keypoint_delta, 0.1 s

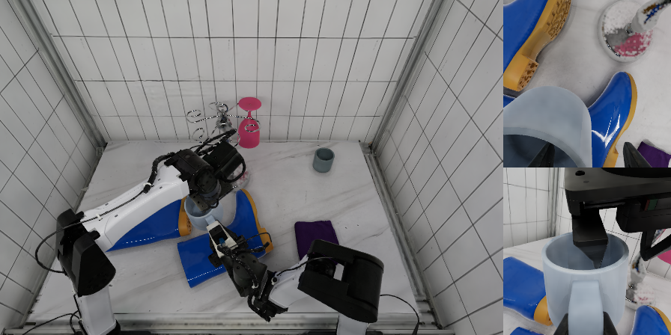R -98 704 391, -52 -1 86, 84 -19 51, 20. L -107 672 476, -3 89 45, 77 -26 57, 54. Camera 886, 0 76 65, 100 0 0

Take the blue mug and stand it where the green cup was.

R501500500517494511484502490 L499502498503499503496501497
